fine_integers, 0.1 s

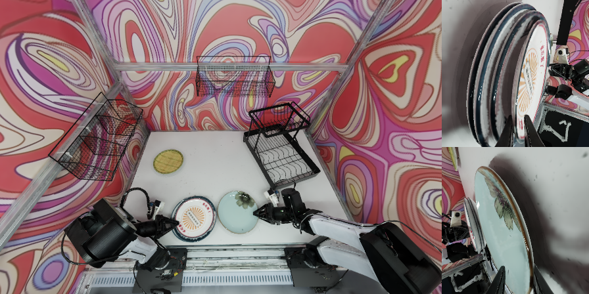R 163 -106 32, 14 81 -56, -12 -55 -83, 31. L 120 262 53, 26 -83 -48, 18 -45 87, 12. Camera -51 62 794, 63 0 -77, -1 -100 0
16318,-10583,3200,-21612,2070,-836,3102,12022,26183,5258,20507,3513,1633,1220

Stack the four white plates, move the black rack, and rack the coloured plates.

16113,-10778,2906,-21606,2141,-880,0,12000,26644,4881,20754,3419,1640,1933
